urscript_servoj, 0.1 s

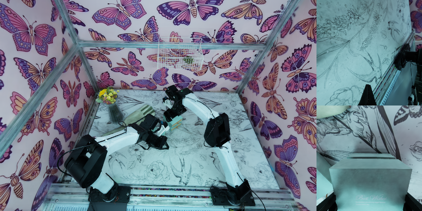R joints 33 140 133 -73 -1 -5, 430 -23 85, 12 11 -99, 62 -78 -1, 92. L joints -36 88 51 -26 38 -19, 210 20 107, -9 -71 -70, -40 -61 68, 0. Camera -120 68 861, 64 1 -77, 2 -100 1
servoj([0.5726, 2.4488, 2.3264, -1.2820, -0.0146, -0.0921]) # right
rq_move(8) # right
servoj([-0.6263, 1.5292, 0.8896, -0.4572, 0.6714, -0.3371]) # left
rq_move(255) # left

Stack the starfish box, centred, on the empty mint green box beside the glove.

servoj([0.5756, 2.4474, 2.3169, -1.2748, -0.0024, -0.0839]) # right
rq_move(14) # right
